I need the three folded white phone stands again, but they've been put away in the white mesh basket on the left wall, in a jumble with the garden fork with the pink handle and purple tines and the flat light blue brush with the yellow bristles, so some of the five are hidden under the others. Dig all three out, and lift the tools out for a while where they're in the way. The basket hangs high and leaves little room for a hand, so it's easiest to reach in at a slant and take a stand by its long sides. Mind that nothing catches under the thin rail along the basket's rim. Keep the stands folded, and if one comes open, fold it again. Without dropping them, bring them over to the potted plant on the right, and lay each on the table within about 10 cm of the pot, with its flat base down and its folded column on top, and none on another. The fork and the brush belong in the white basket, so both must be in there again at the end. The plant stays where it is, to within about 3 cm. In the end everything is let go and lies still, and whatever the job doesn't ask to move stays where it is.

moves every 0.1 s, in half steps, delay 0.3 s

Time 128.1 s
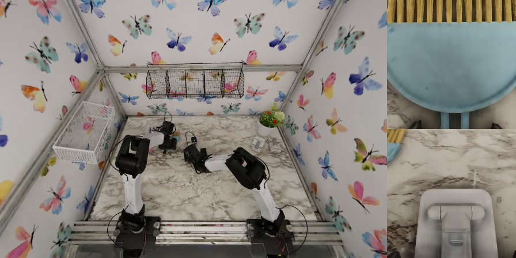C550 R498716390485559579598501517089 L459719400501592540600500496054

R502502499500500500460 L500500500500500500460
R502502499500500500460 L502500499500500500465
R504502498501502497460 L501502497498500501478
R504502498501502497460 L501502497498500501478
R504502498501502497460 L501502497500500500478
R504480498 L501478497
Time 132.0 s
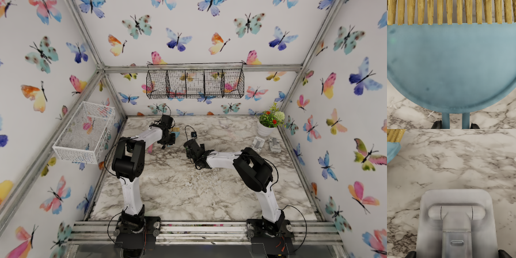C550 R498705390486559579599501517063 L459707400502591541600500496023

L499504498
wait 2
R518498505500506500490 L491474486502500504490
R535498513500512500490 L482448475
R551498518499518498490 L475422465503500507490
R548494517502518499490 L476416472508500507490
R550490516502520499490 L472404469511500508490
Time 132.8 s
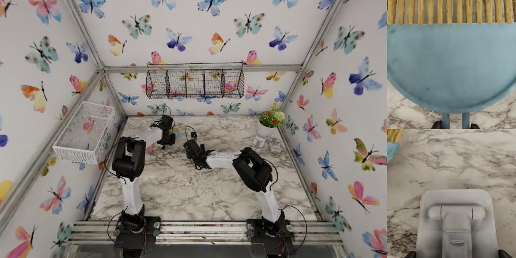C550 R499706390486560579599501516063 L459708400502592540600500496023

R552490513499520498490 L470408463509500509490
R558486515499522498490 L465406454505500511490
R552484513499518498490 L469422462504500509490
R554482512501520497490 L469420462504500509490
R553480510502520499490 L467414462505500511490
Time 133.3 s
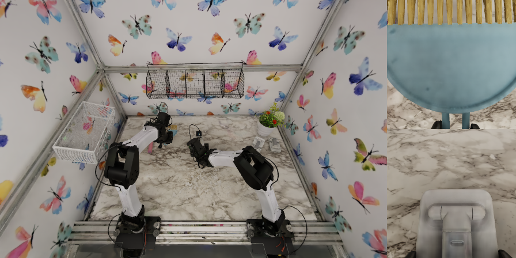C550 R507707394495560580600501505063 L456693394499590544600503497023

R559478512502522499490 L465400459507500510490
R551476509502518499490 L471404472511500508490
R552474511502520499490 L470398470511500508490
R553470510502520499490 L469400466509500509490
R559470512502522499490 L465394459509498509490
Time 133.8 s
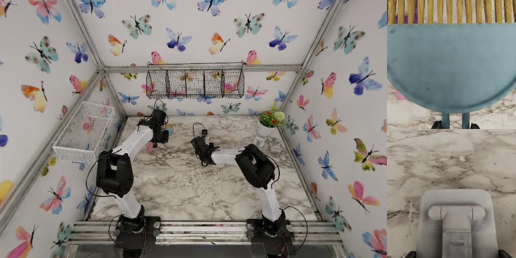C550 R516708397505560580600500494063 L451682388496589545600506497023

R550468512502518499490 L470408465509498509490
R550466512502520499490 L469406462509498509490
R550464512502520499490 L467406458507500510490
R553462515503522501490 L463398453508500512490
R544458515504518500490 L467410458509500509490
